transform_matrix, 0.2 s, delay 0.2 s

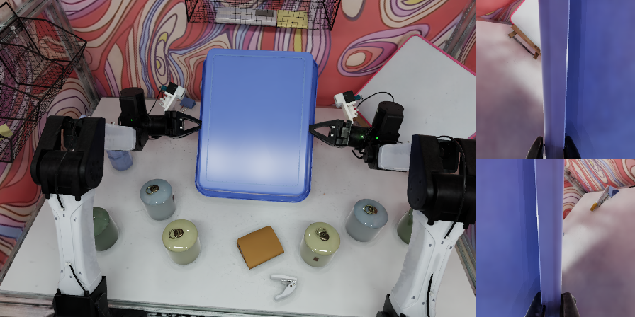R 465 -165 162, 19 98 -3, 62 -15 -77, 13. L 470 136 155, 12 -99 -3, -63 -10 77, 13. Camera -123 -3 736, 64 4 -77, 6 -100 0
right matrix: 0.758 0.623 0.194 0.465 -0.131 -0.146 0.981 -0.165 0.639 -0.768 -0.029 0.162; gripper: 0.013
left matrix: 0.771 -0.626 0.117 0.470 0.070 -0.099 -0.993 0.136 0.633 0.774 -0.033 0.155; gripper: 0.013

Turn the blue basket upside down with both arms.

right matrix: 0.939 0.304 0.158 0.480 -0.109 -0.170 0.979 -0.163 0.325 -0.937 -0.127 0.113; gripper: 0.000
left matrix: 0.945 -0.310 0.105 0.492 0.059 -0.153 -0.986 0.136 0.322 0.938 -0.127 0.111; gripper: 0.000
